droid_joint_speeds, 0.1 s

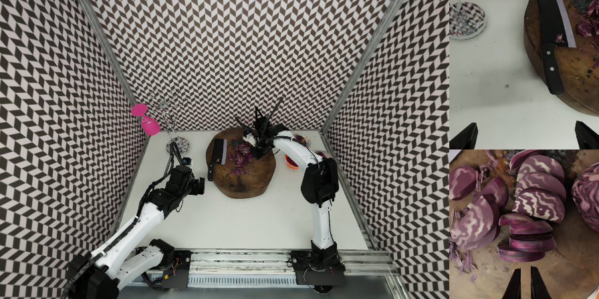R joints 24 122 112 -60 -6 -17, 445 -87 135, 24 22 -95, 66 -75 0, 10. L joints -27 55 41 -29 -12 -15, 282 206 171, 71 -13 -69, -13 -99 5, 93. Camera -112 46 882, 62 2 -78, 1 -100 -2

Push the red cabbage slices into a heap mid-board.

[-0.01, 0.30, 0.41, -0.12, 0.00, 0.00, 0.90, 0.00, 0.00, 0.00, 0.00, 0.00, 0.00, 0.00]
